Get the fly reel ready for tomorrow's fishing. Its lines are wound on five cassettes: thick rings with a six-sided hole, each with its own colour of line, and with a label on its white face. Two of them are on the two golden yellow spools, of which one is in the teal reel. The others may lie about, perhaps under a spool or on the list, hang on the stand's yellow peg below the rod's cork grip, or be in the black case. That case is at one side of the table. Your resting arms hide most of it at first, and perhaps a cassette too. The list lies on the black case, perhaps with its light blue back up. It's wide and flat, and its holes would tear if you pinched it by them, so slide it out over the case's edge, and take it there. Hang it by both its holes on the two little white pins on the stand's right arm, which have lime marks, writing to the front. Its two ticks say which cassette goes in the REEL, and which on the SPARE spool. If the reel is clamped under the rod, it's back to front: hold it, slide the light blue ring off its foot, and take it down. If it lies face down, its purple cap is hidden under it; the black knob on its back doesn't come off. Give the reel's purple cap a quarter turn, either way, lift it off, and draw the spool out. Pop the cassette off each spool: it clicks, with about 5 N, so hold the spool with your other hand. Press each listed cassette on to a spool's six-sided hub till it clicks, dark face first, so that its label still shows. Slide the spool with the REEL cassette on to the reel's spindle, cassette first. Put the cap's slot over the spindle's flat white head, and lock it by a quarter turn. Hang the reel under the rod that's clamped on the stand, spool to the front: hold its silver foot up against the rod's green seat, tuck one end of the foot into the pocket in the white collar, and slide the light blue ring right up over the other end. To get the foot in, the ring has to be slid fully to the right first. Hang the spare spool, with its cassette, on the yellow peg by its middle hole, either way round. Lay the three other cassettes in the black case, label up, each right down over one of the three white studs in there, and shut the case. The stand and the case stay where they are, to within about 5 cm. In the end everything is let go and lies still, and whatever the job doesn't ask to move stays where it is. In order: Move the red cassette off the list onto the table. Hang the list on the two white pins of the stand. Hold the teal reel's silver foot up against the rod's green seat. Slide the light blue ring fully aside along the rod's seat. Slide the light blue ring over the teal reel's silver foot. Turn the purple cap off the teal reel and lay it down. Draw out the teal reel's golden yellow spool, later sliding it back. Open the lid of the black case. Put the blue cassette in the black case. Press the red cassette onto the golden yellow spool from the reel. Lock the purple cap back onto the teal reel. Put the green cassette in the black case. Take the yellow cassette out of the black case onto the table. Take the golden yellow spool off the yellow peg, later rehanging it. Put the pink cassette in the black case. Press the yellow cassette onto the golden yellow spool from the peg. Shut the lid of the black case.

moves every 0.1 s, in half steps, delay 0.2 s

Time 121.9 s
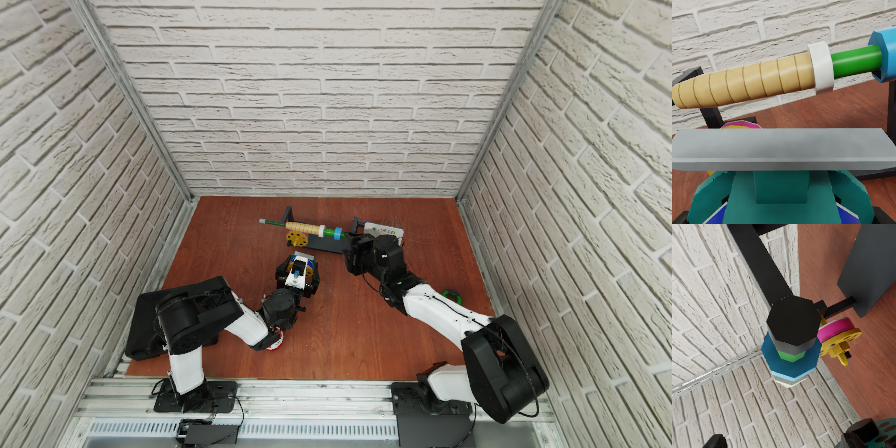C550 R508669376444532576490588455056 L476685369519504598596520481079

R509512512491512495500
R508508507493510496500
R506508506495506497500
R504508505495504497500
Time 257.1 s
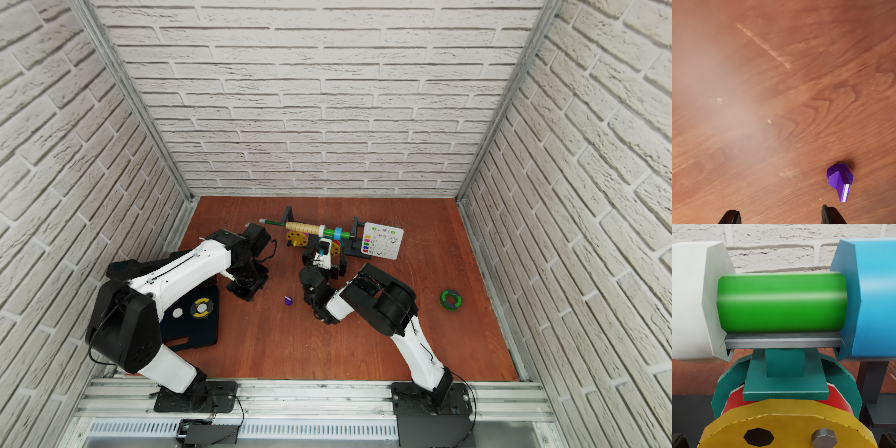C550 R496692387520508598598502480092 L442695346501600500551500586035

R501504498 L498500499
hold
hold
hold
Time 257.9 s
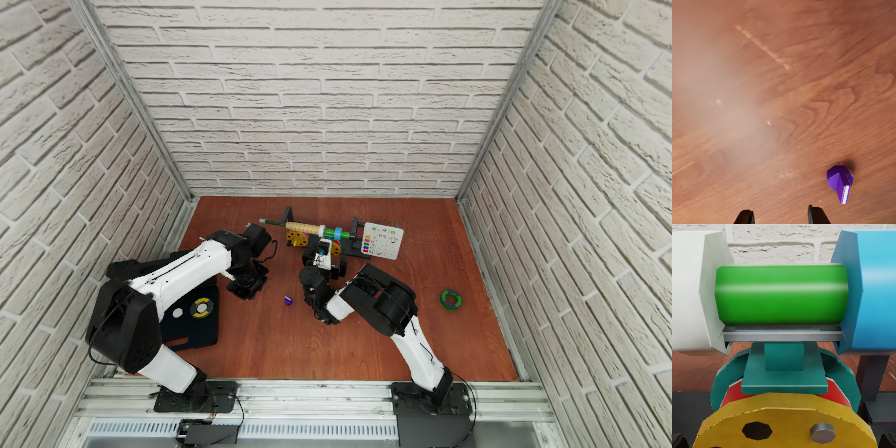C550 R497693387520509598598501480092 L442695346500600500551500586026

R498500460501506503500 L520502505501496498500
R493500443500506504500 L541506509
R499506433495504504500 L568510513
R512504431492504507500 L585516520
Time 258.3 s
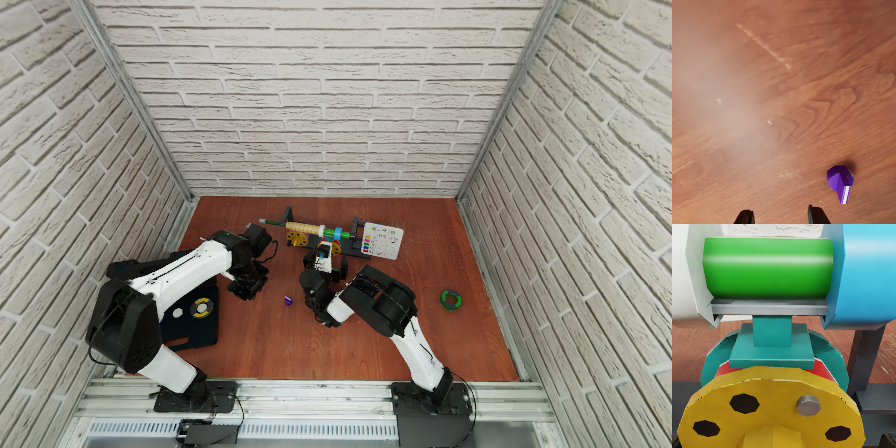C550 R497695383521510597598498479092 L443695346500600501550499586026

R520492445494506510500 L579516524
R544484458489510515500 L575516522500498500500
R564486465483512518500 L572514520500500500500
R581494466477512517500 L575514522500504500500
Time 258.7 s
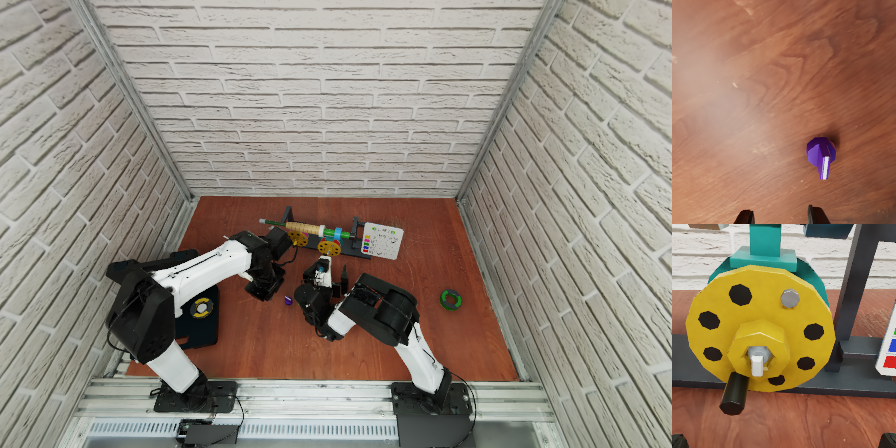C550 R499700373520517596598495480092 L455698347500600500552500586026

R585496468474510518500 L551512515
R590504470472510517500 L525508512
R584506474474508513500 L507504508
R582506473473508515500 L504502509
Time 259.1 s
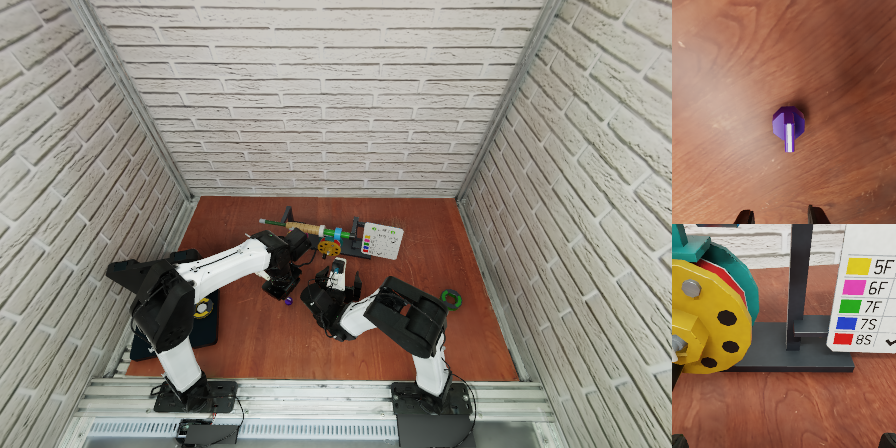C550 R511699368523530592597498476092 L464699348501600501554499584026

R582504473473506515500 L504502509
R577502473474506513500 L502504508
R578502471474504513500 L501504503
R577504470473504512500
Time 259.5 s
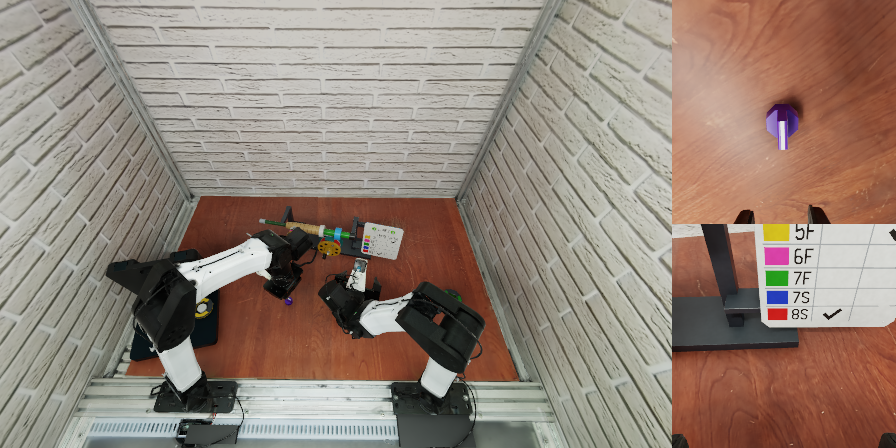C550 R526701364526544586596499472092 L465699349501600501554499584026

R574506471473504512500
R574504471473502512500
R575508469473500512500
R572508467474500510500
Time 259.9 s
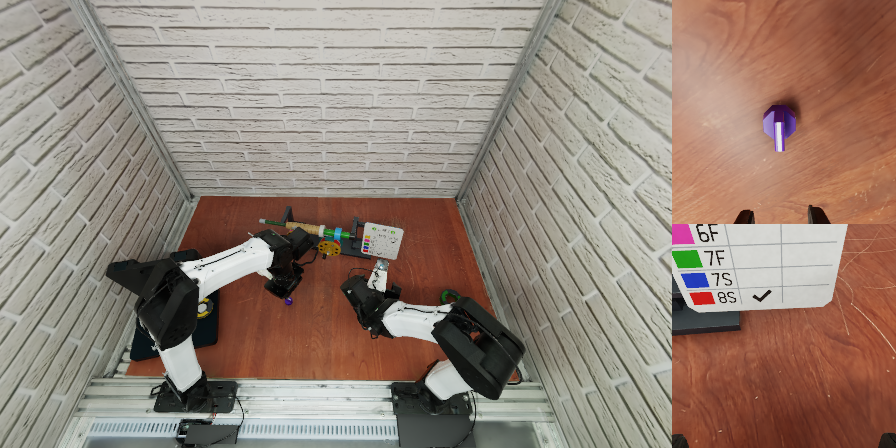C550 R538701361526556578595500469092 L465700349501600501554499584026

R571506469472498509500
R568506469472496509500
R567506471474496510500
R568506469474496509500
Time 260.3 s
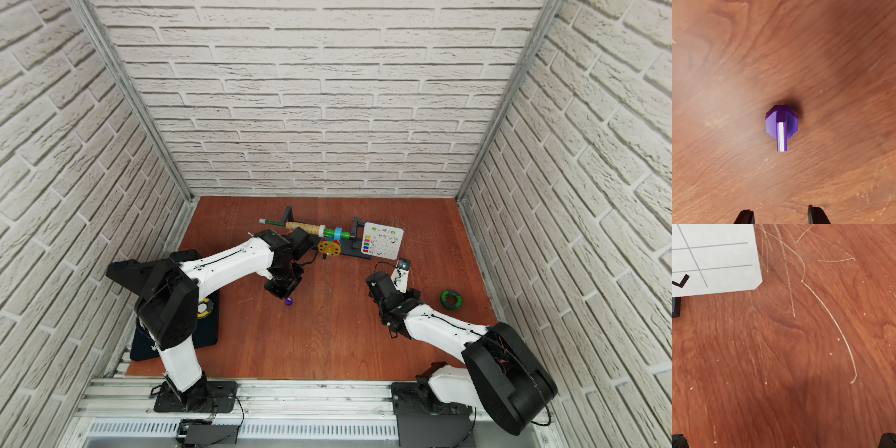C550 R552702357525568569593502464092 L465700349500600500554500584026

R568504474477496508500
R571500476479498509500
R570498478482500508500
R569494479482500508500
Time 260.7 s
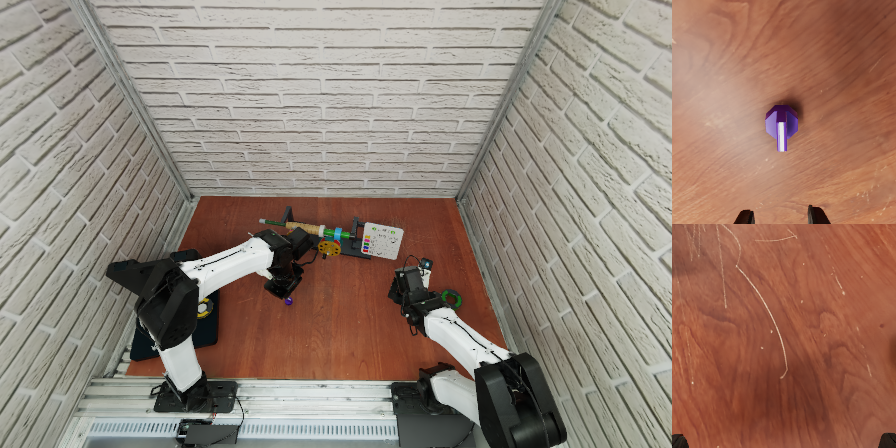C550 R567704353525577559591501459092 L465700349500600500554500584026

R565488486486500508500
R544478500492496507500
R536476506495496504500
R531478506495496504500
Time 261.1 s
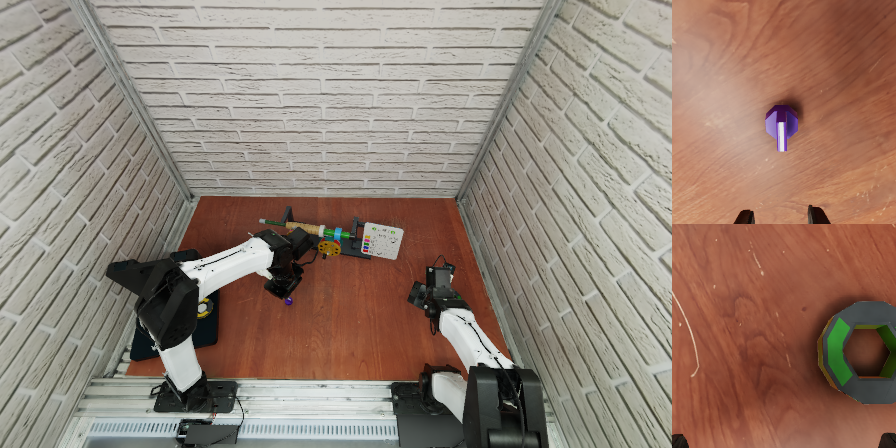C550 R580706348525584548588500452092 L465700349500600500554500584026

R534480505495498504500
R534480505498500503500
R525478509
R520478509502498501500
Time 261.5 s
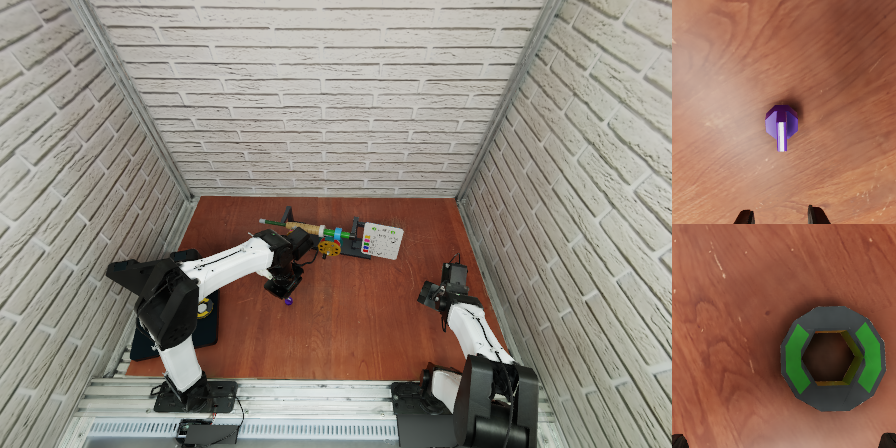C550 R585706346523587543588500452092 L465700349500600500554500584026

R517478510
R518476513503500499500
R520476514
R521476512503500499500
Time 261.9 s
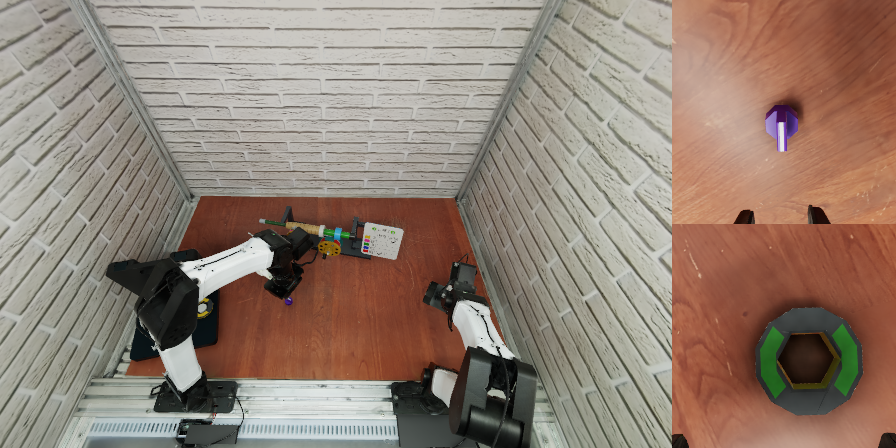C550 R588707345523589540587500451092 L465700349500600500554500584026

R517476514
R511476513
R506476515
R504476514505500498500
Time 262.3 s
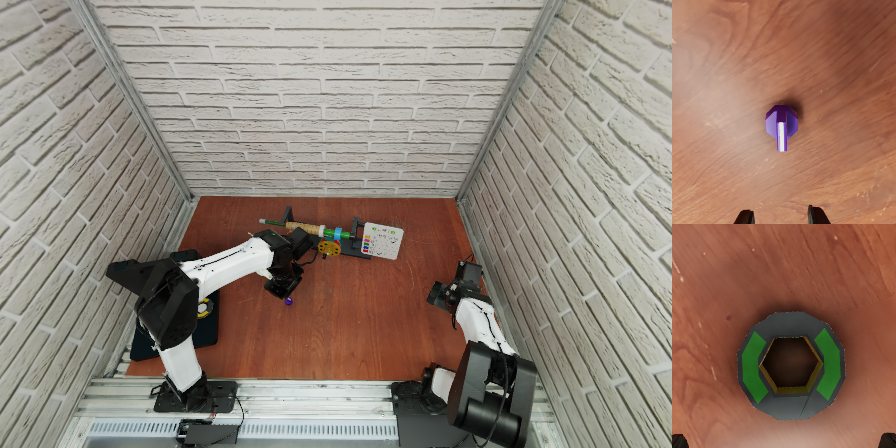C550 R590707345522590539587500451092 L465700349500600500554500584026

R506476515506500497500
R505476516506500497500
R506478515506500497500
R502486508
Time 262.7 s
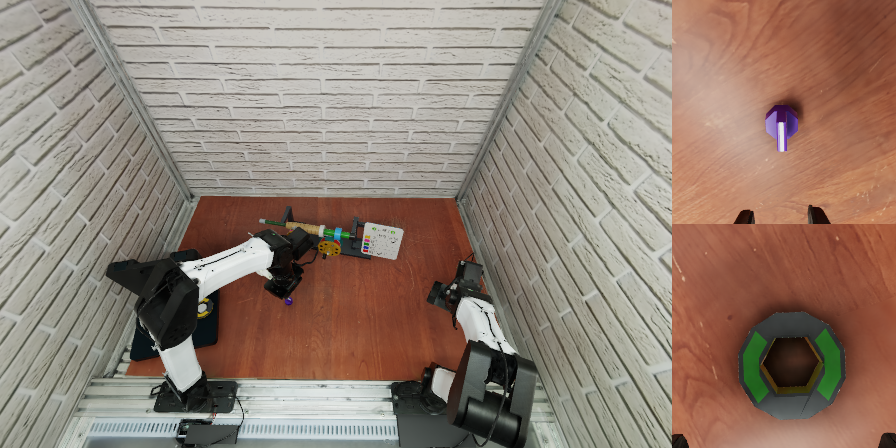C550 R590706346522589539587500451092 L465700349500600500554500584026

R501492503
R500496500
R500496500
hold
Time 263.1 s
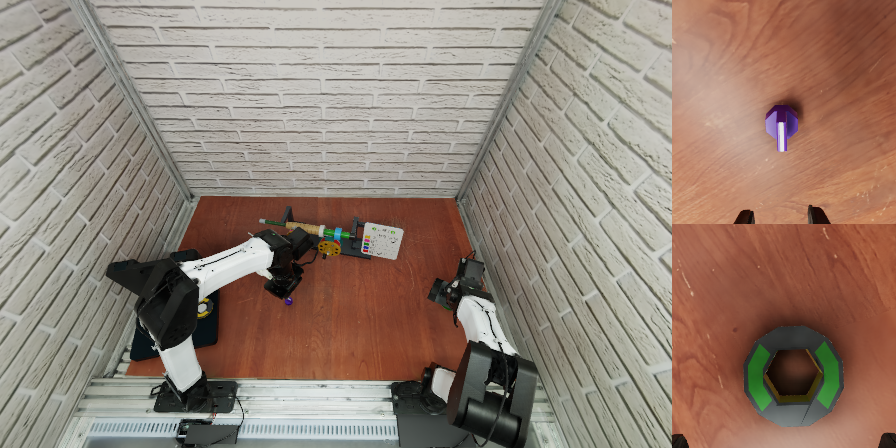C550 R591704347523589540587500451092 L465700349500600500554500584026

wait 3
L499512506503500499500
L498524515504498497500
L493544517
L485558514502496501500
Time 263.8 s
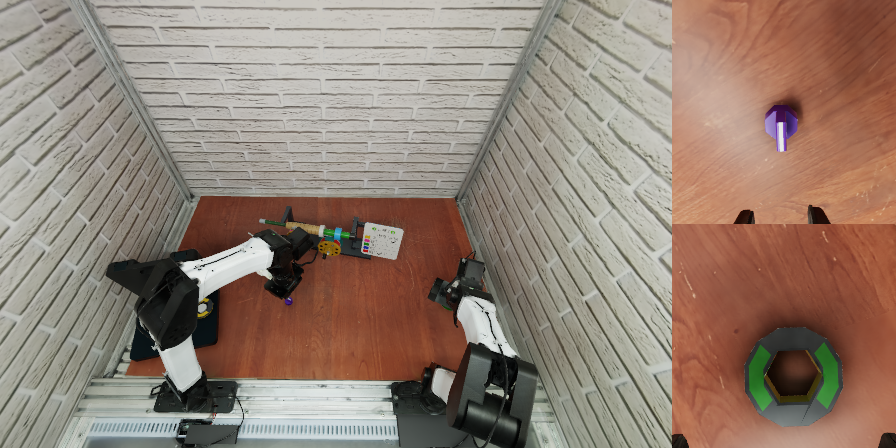C550 R591704347523588541587500451092 L466700350501600501554498584026

L481552510
L486544508
L490538506502498501500
L489532503
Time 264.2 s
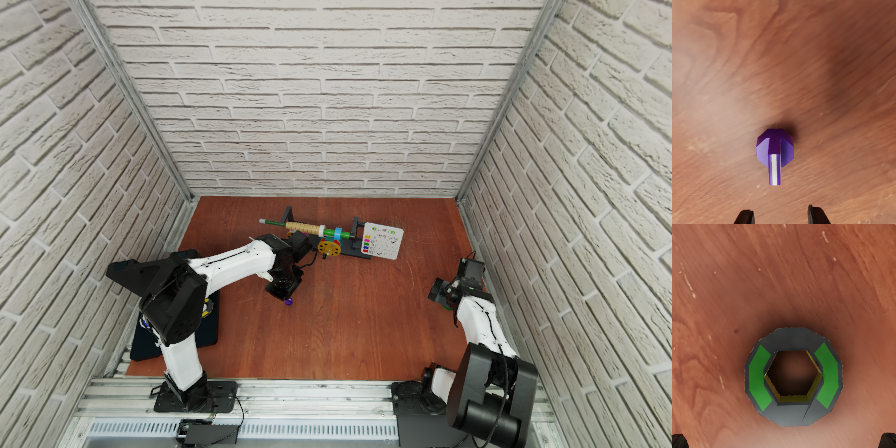C550 R591704347523588541587500451092 L464707351501600501552499586026

L488532500
L488530500
L488528500
L488528498
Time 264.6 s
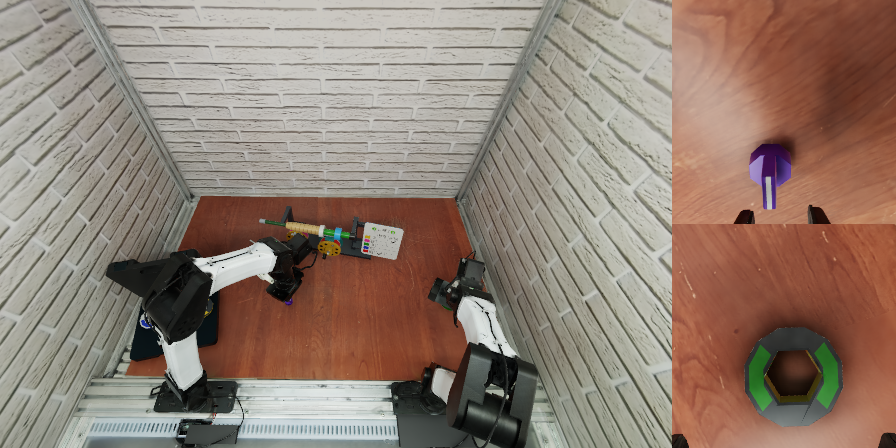C550 R591704347523588541587500451092 L464710351501600501551498586026

L486528497498500503500
L485528494
L485526494
L485520494
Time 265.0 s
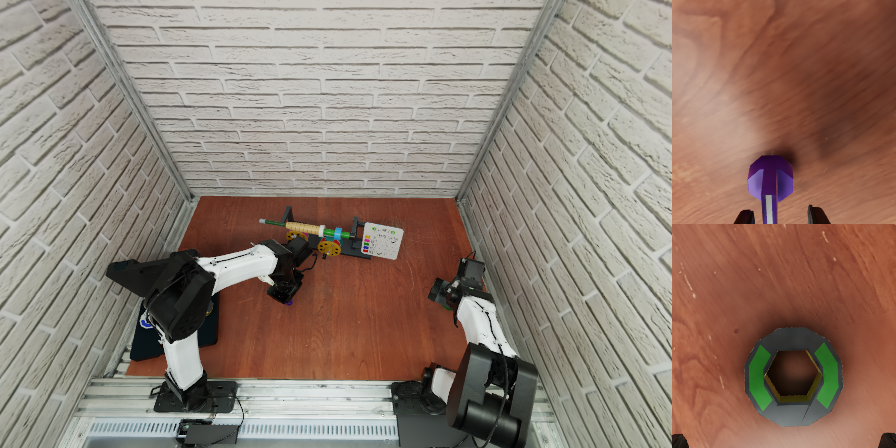C550 R591704347523588541587500451092 L464713351501600501551499586026

L486514497
L488512498
L488512498
L486512497
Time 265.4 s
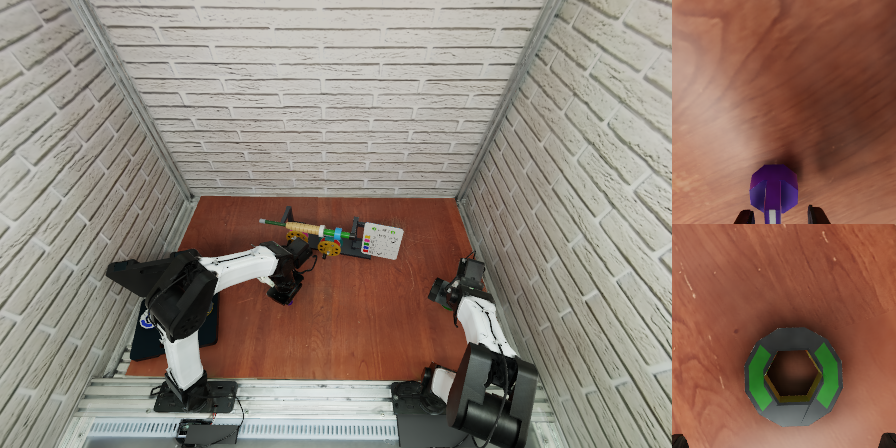C550 R591704347523588541587500451092 L464714351501600501551499586026

L488510498
L494506499
hold
hold
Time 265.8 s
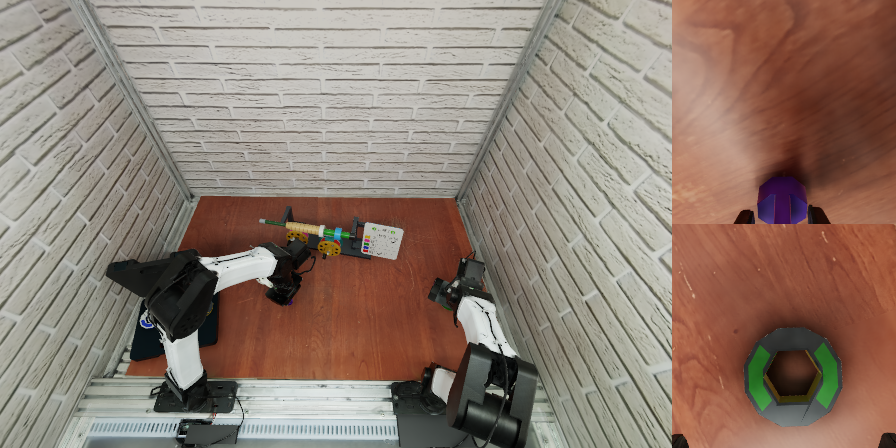C550 R591704347523588541587500451092 L462715351500600500551500586026

hold
L499500497499500502495
L499500497497500501495
L499500497497500501490
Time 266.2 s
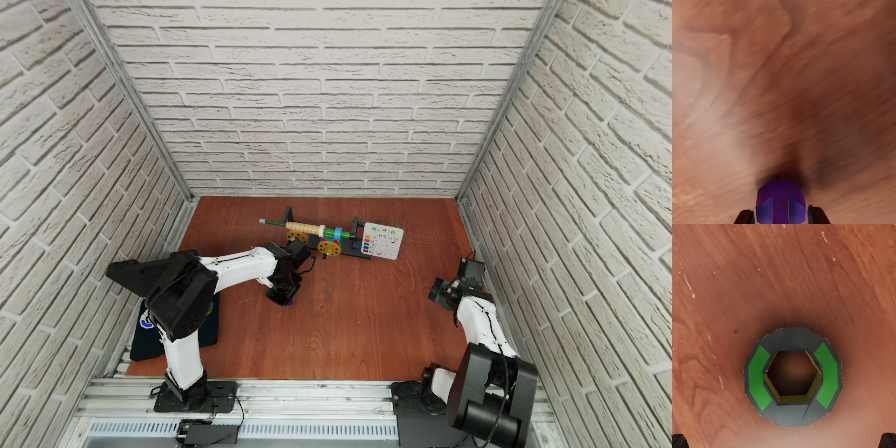C550 R591704347523588541587500451092 L462716351500600501551500586024

L501498498500500500490
L501496498500500500491
L501496498500500500493
L501496498500500500495
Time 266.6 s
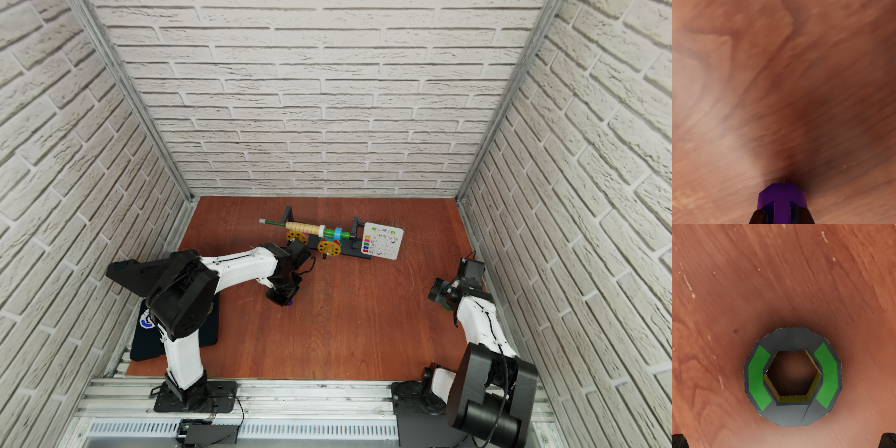C550 R591704347523588541587500451092 L462716351499600500551500586011

L500496500500500500495
L500496500500500500495
L501496498500500500495
L500496500500500500505
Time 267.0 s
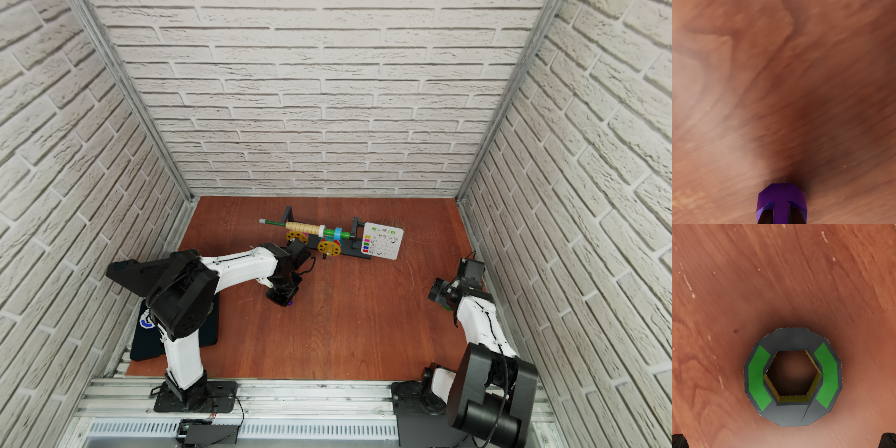C550 R591704347523588541587500451092 L462716351499600500551500586007

hold
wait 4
L503498502
L503498504
L503498504
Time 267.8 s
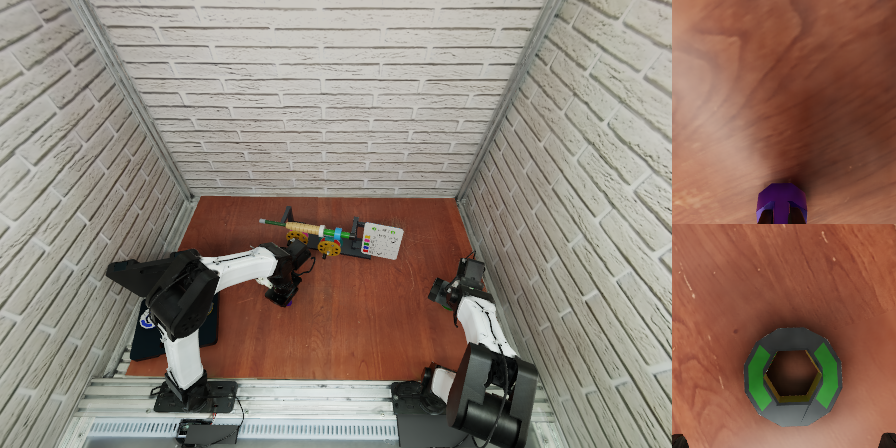C550 R591704347523588541587500451092 L462716350499600499551501586007

L503498504
L503498504
L503498504
L503498504
L503498504
L503498504
L503498504
L503498504
L503498504
L503498504
L503498502
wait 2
L498490499
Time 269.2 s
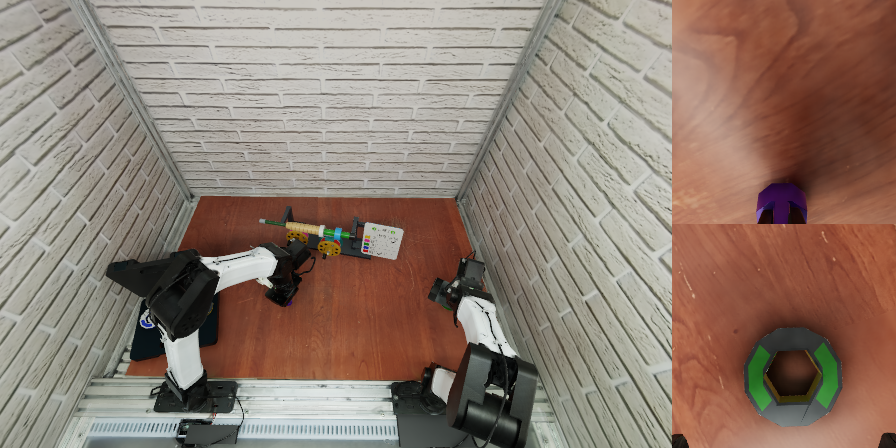C550 R591704347523588541587500451092 L462716350499600500551501586007

L497484496497500501500
L496462495
L494444494498500503500
L497430498508506507500
L502424501516512512500
L506442506527518517500
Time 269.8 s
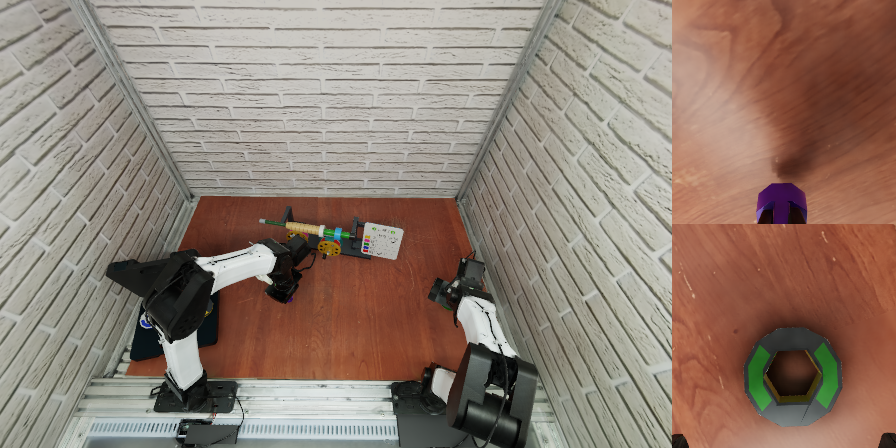C550 R591704347523588541587500451092 L463709352500600503551498586007

L513462505534524521500
L515482506537526523500
L515490513539526524500
L512496516542526524500
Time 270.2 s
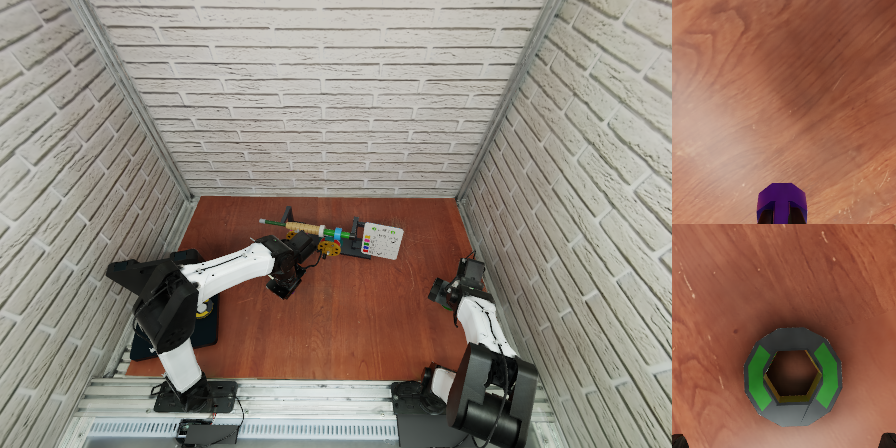C550 R591704347523588541587500451092 L467700353495598519560488579007

L513496519544526525500
L514494520546526524500
L519490522547526522500
L520488525548526520500
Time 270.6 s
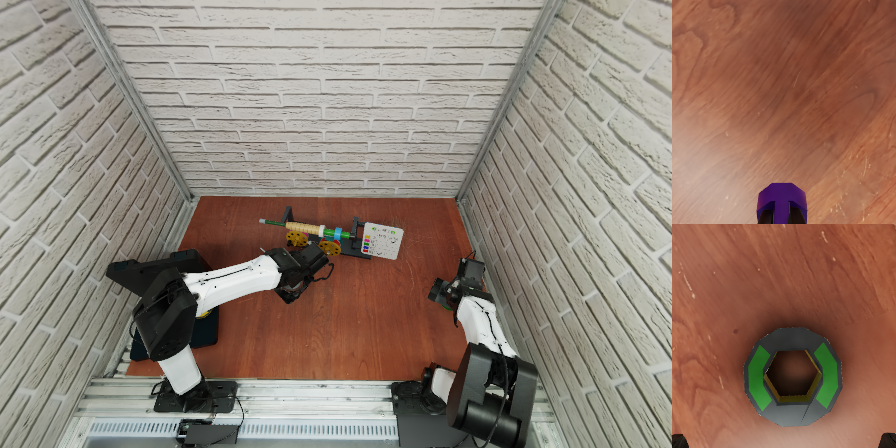C550 R591704347523588541587500451092 L470699354489592538572481566007

L520486525548526520500
L520484525550526521500
L523482524550526521500
L526480524551526520500
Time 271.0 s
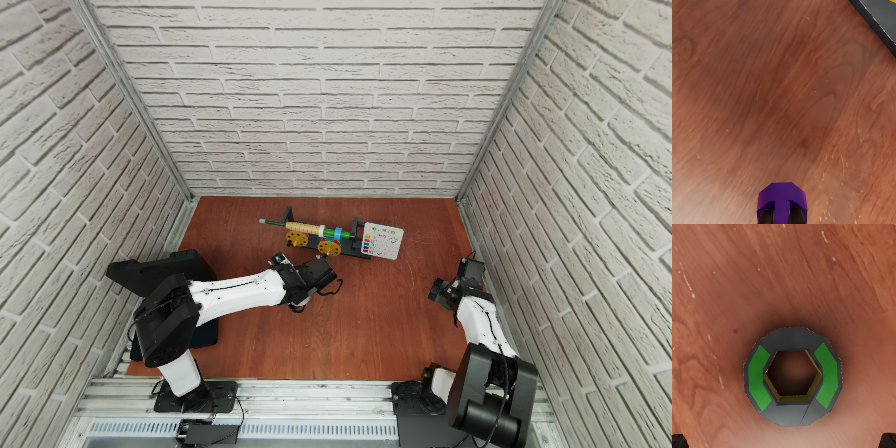C550 R591704347523588541587500451092 L474698356488580558583475551007

L527476525551526520500
L529474526554526519500
L532470525554526519500
L533470523555526517500
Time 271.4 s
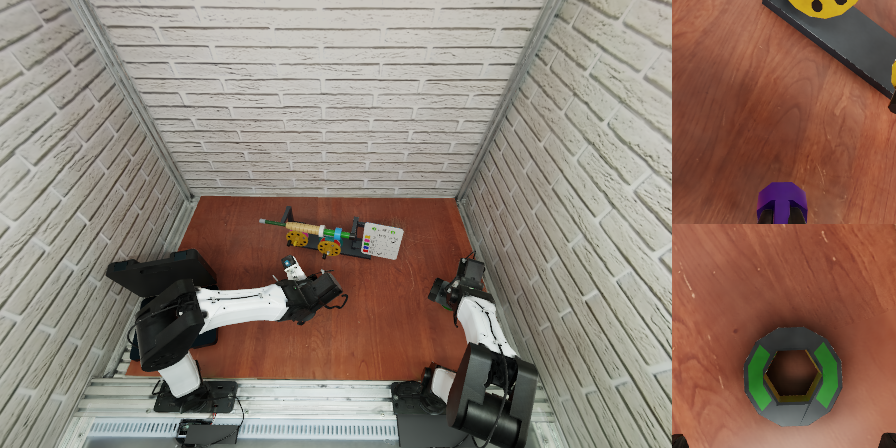C550 R591704347523588541587500451092 L478697358491565575591475532007

L534466521553526516500
L535466520553526516500
L536466518554526514500
L536470518554526514500
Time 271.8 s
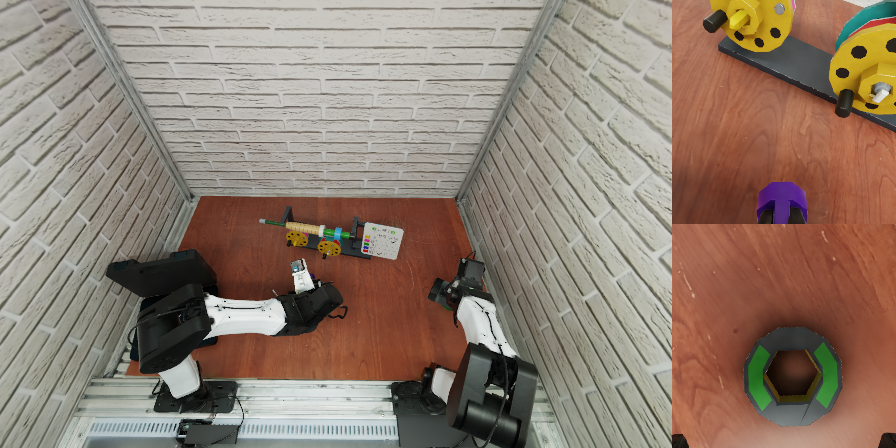C550 R591704347523588541587500451092 L482695360499546589597478513007

L535476515553524516500
L533480511550524517500
L532476509550526517500
L532476513549526514500
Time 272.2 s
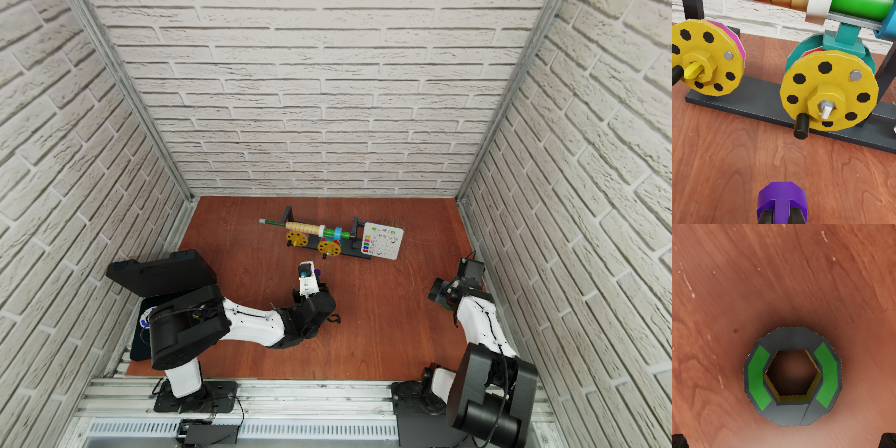C550 R591704347523588541587500451092 L487693362508526596599487495007

L532480520548526513500
L525480516537522507500
L514478520529514502500
L509472521521510496500
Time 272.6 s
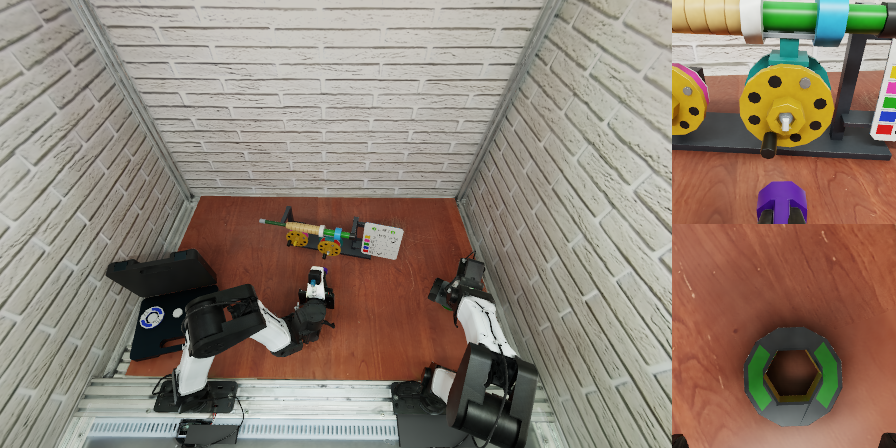C550 R591704347523588541587500451092 L492695364518509598598500482007

L509482521516508493500
L510496519512506495500
L510504519508506498500
L509508517507506499500
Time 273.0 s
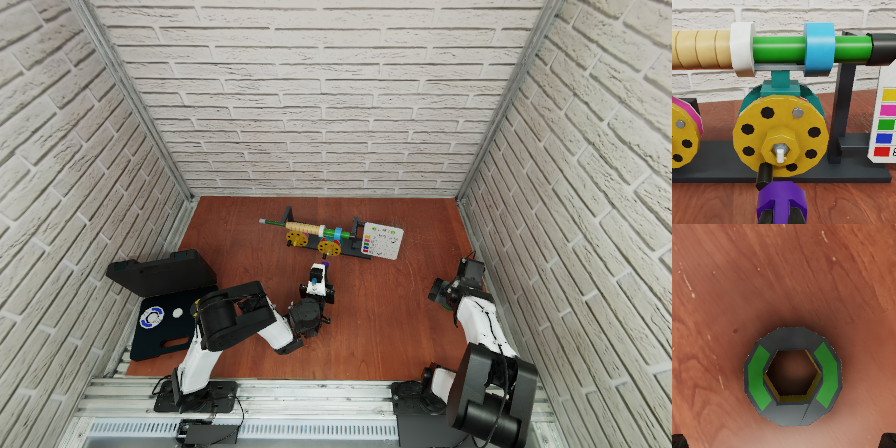C550 R591704347523588541587500451092 L492690368519501598598500481007

L508506518507506499500
L507508513507506499500
L505510507505506498500
L503508502504506497500
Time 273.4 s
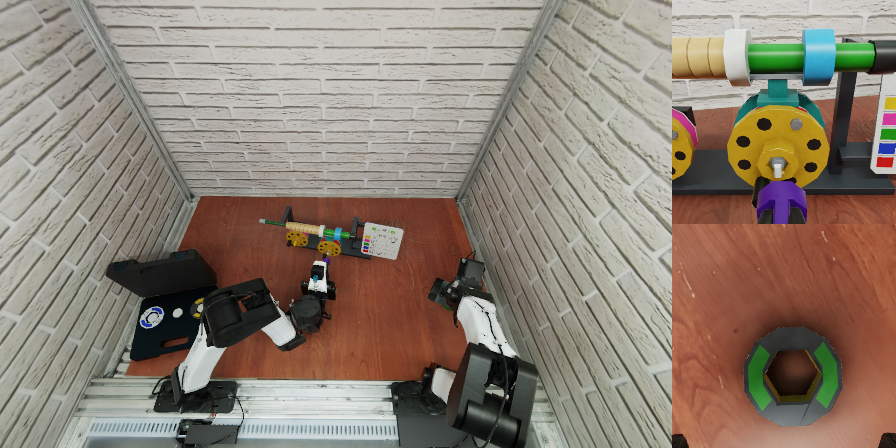C550 R591704347523588541587500451092 L493690370519499598598500481007

L502508501504504497500
L502508501
L502508501
L502506501
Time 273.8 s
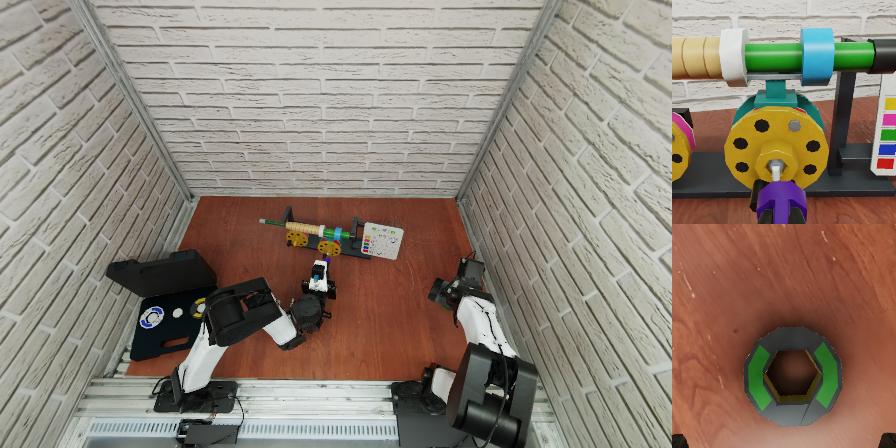C550 R591704347523588541587500451092 L493691370520498598598500480007

hold
hold
hold
hold
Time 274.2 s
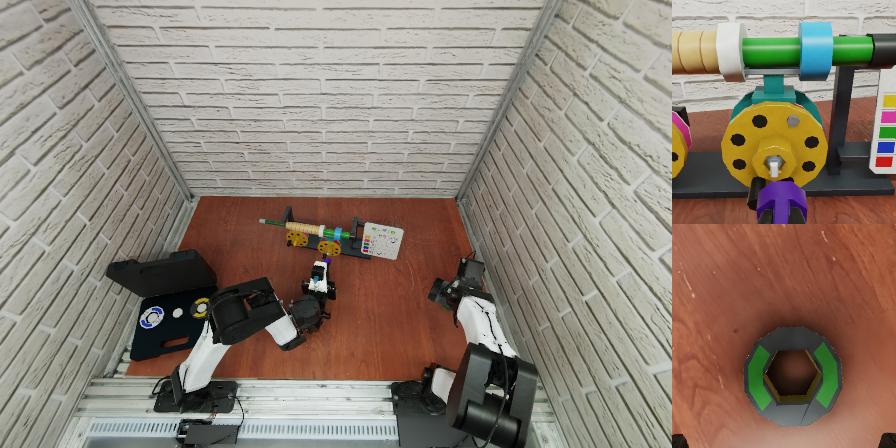C550 R591704347523588541587500451092 L493691371521497598598500479007

L500504500
L500504500
L500504500
hold
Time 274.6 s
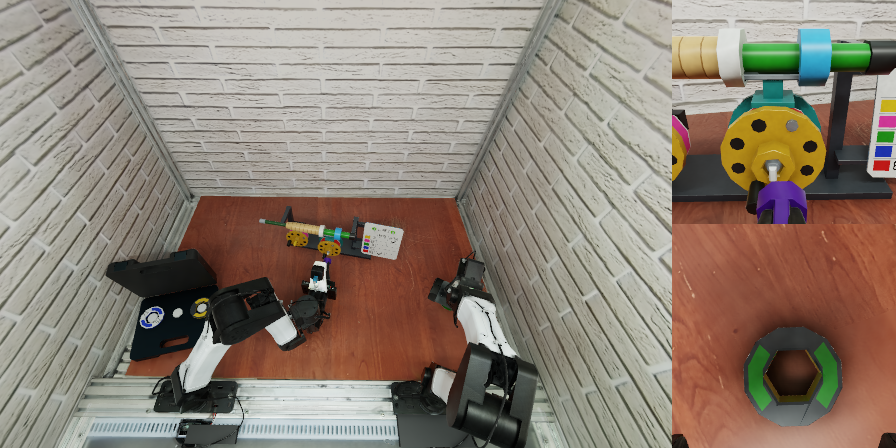C550 R591704347523588541587500451092 L494691371521497598598499479007

hold
L500504504
L500506509
L498508515
L497510517
L497510517
L500508516
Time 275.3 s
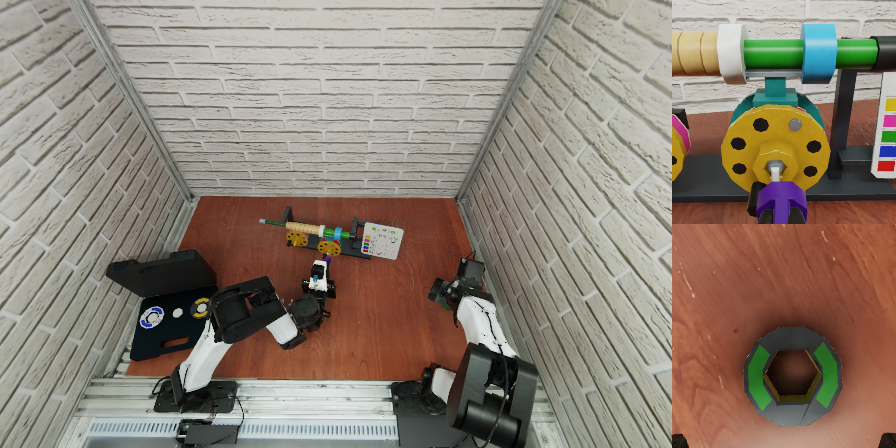C550 R591704347523588541587500451092 L493692373520497598598500480007

L503504515500500500500
L504500514
L503502506
L501504503
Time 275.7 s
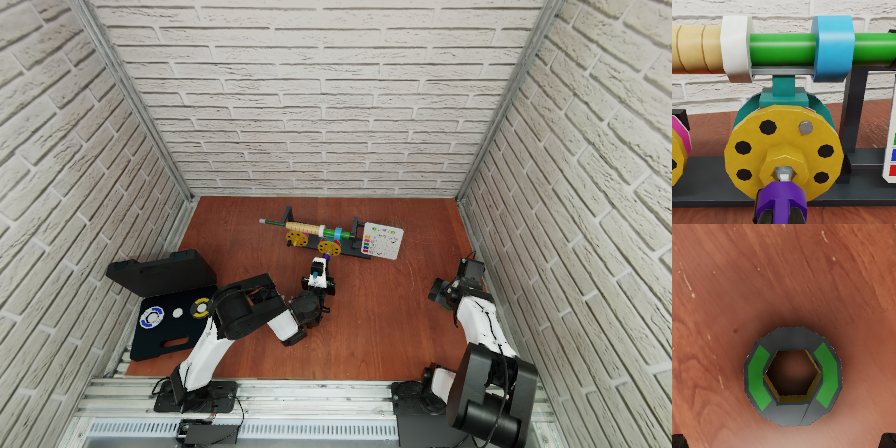C550 R591704347523588541587500451092 L493692375520496598598499480007

L500506500
L500506500
L500506500
L500506500
L500506500
L500506500
L500504500
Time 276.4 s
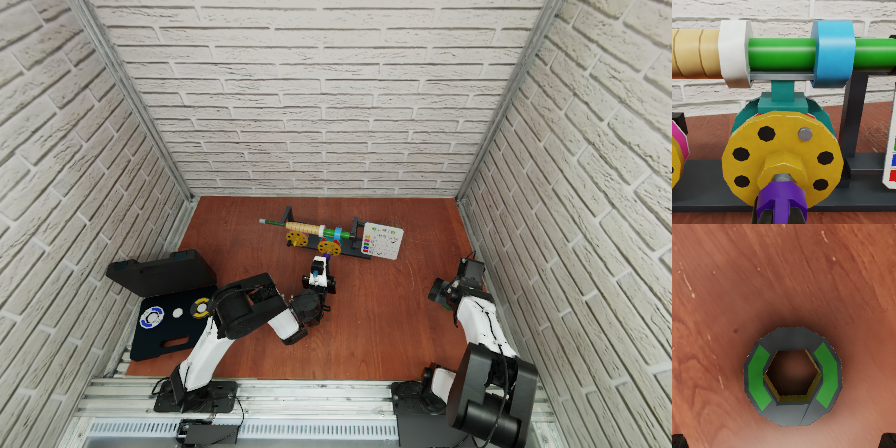C550 R591704347523588541587500451092 L493692376520496598598499480007

hold
hold
hold
hold
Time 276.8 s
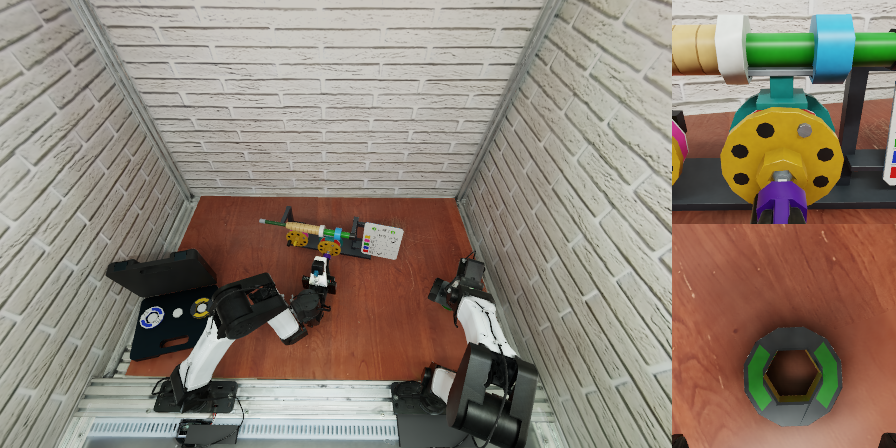C550 R591704347523588541587500451092 L493693376520497598598500480007

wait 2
L501500503
L503502504
L502500508
L502498513
L503494511
L503494506
L503496502
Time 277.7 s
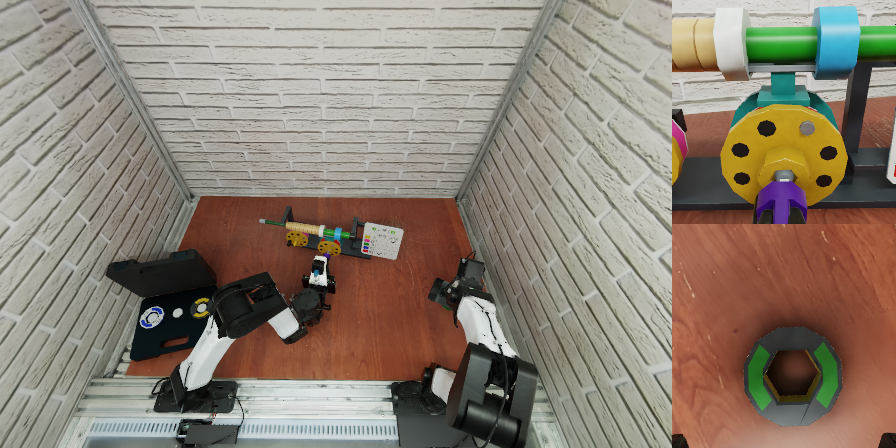C550 R591704347523588541587500451092 L493694377520497598598501480007

L503494502
L503494502
L503496502
L503496502
L503496502
hold
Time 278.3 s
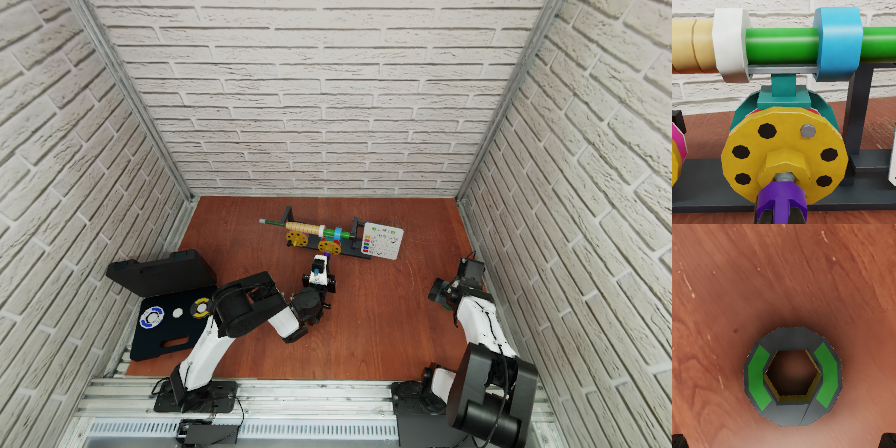C550 R591704347523588541587500451092 L493693377520497598598500480007

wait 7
L499502502
L501502503
L501500507
L500500512
L501498510
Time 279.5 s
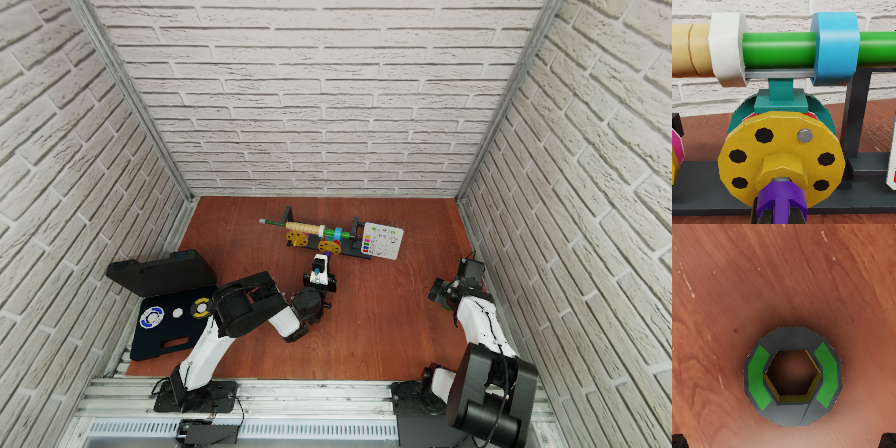C550 R591704347523588541587500451092 L494693377520497598598500480007

L501500507
hold
hold
hold
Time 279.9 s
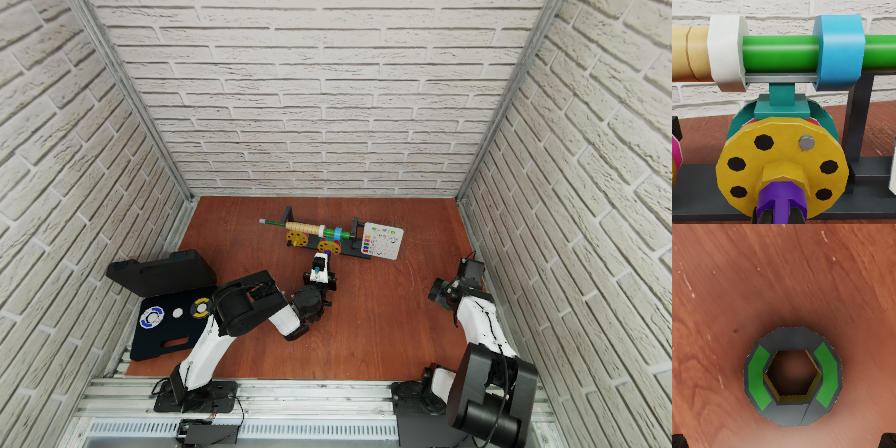C550 R591704347523588541587500451092 L494693379520497598598500480007

L502500501504498518500
L500502500507498536500
L500500500514496570500
L500500500518496595500
L500500500521494613500
